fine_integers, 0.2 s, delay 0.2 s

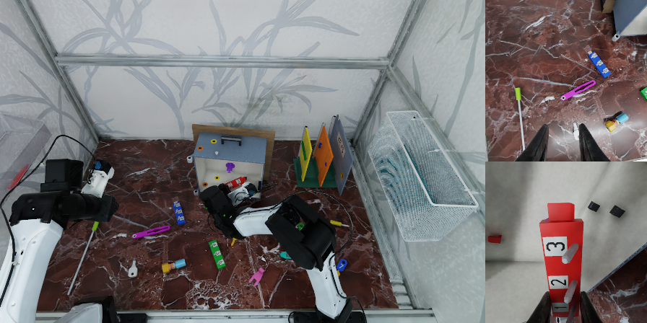R 413 2 92, 90 4 -44, -38 -41 -83, 25. L 255 305 239, 53 -9 -85, -18 -98 -1, 31. Camera -151 -43 902, 65 -2 -76, -1 -100 2
41322,247,9187,-19016,11979,-11562,2512,25471,30451,23920,29624,-2757,8576,3104

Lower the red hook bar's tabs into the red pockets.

44535,300,14064,-14071,12773,-12728,0,25471,30451,23919,29608,-2764,8573,3076
